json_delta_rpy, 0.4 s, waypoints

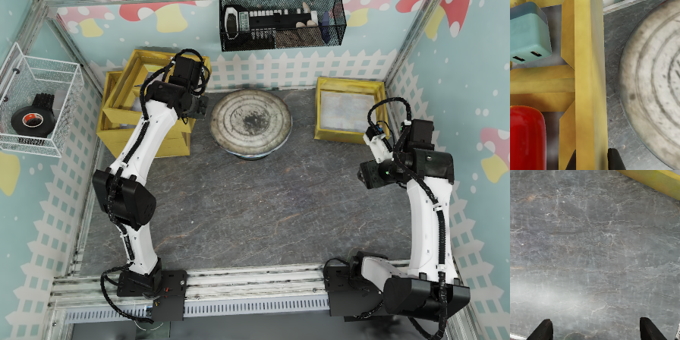R 241 -319 239, 40 11 -91, 27 -96 0, 57. L 473 174 242, 55 2 -83, -22 -96 -17, 14. Camera -121 2 979, 45 -1 -89, -2 -100 0

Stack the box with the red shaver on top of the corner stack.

{"right": {"position": {"x": -0.2, "y": -0.1, "z": -0.1}, "rotation": {"roll": -0.1, "pitch": 0.0, "yaw": 0.0}, "grip": 0.61}, "left": {"position": {"x": 25.6, "y": 51.8, "z": 10.3}, "rotation": {"roll": 1.1, "pitch": -1.5, "yaw": 13.4}, "grip": 0.14}}
